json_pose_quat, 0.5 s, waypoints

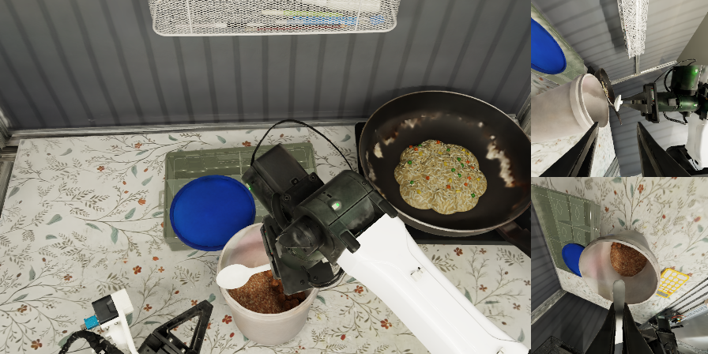R 319 -21 235, 22 20 -95, -91 -30 -27, 9. L 245 91 232, 81 -59 6, -24 -23 94, 50. Camera -5 -8 921, 56 2 -83, 1 -100 -1
{"right": {"position": [0.319, -0.021, 0.235], "rotation": [0.147, -0.805, 0.574, -0.032], "gripper": 0.009}, "left": {"position": [0.245, 0.091, 0.232], "rotation": [0.585, 0.653, 0.204, 0.436], "gripper": 0.050}}

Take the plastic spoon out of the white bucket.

{"right": {"position": [0.320, -0.021, 0.238], "rotation": [0.154, -0.803, 0.574, -0.034], "gripper": 0.000}, "left": {"position": [0.298, 0.048, 0.238], "rotation": [0.587, 0.648, 0.173, 0.453]}}
